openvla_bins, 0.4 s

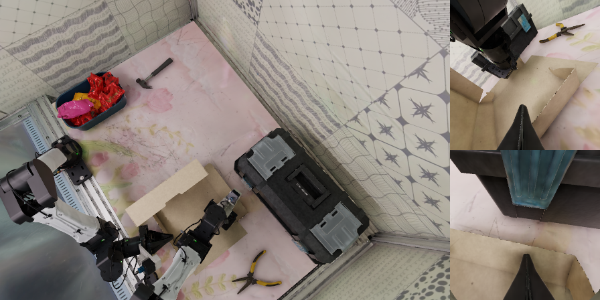R 21 184 889, 48 -38 79, 77 62 -17, 0. L -184 288 822, 93 -14 33, 0 92 39, 0. Camera 938, 1 -26 -96

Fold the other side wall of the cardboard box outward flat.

122 137 144 128 128 128 0 128 128 128 129 129 126 0
